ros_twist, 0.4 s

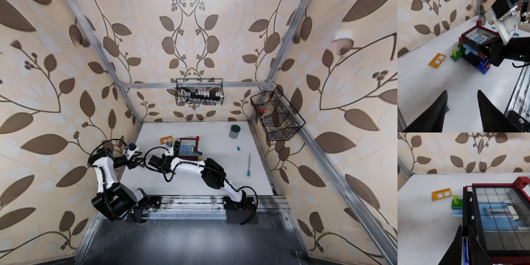R 289 133 163, 88 -4 -48, -4 -100 0, 8. L 223 315 223, 56 -61 -56, -74 -67 0, 51. Camera -140 -64 896, 64 2 -77, 1 -100 -2

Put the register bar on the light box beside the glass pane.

right_twist: {linear: {x: -0.012, y: -0.003, z: -0.002}, angular: {x: -0.05, y: -0.06, z: -0.02}}
right_gripper: {position: 0.034}
left_twist: {linear: {x: 0.145, y: -0.040, z: -0.091}, angular: {x: 0.16, y: 0.79, z: 0.28}}
left_gripper: {position: 0.036}
